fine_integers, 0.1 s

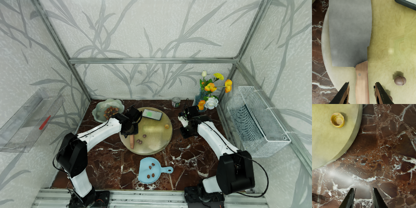R 305 -242 135, 30 12 -95, 35 -94 -1, 31. L 350 99 115, 36 4 -93, 6 -100 -2, 40. Camera -112 -62 888, 67 -1 -75, -3 -100 -2
30461,-24235,13492,-29918,-5316,-4886,3061,34956,9885,11472,-30562,-797,-5722,3964

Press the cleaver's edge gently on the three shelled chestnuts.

30469,-24228,13472,-29924,-5305,-4890,3029,34900,10296,11194,-30410,-1309,-6243,3905
